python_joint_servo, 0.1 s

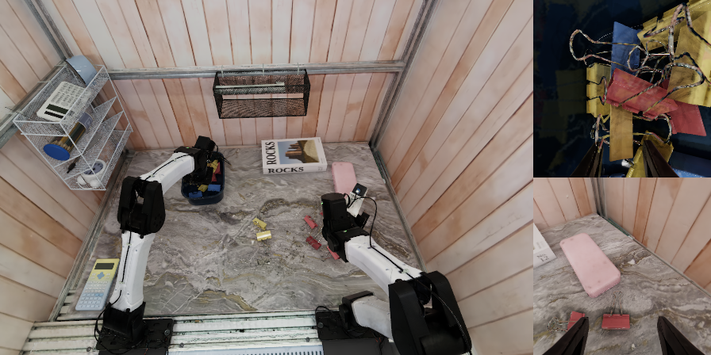R joints 12 66 27 0 46 28, 309 -358 134, 68 -57 -46, -64 -77 1, 62. L joints -18 139 118 -51 -19 -10, 534 192 38, 38 23 -90, -3 -97 -26, 34. Camera -142 -72 857, 64 -1 -77, -4 -100 -2
right.servo_j([0.215, 1.150, 0.473, 0.008, 0.794, 0.491])
right.gripper.move(0.062)
left.servo_j([-0.307, 2.434, 2.062, -0.886, -0.338, -0.182])
left.gripper.move(0.034)

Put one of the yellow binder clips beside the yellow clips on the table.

left.servo_j([-0.304, 2.436, 2.069, -0.879, -0.334, -0.181])
left.gripper.move(0.033)
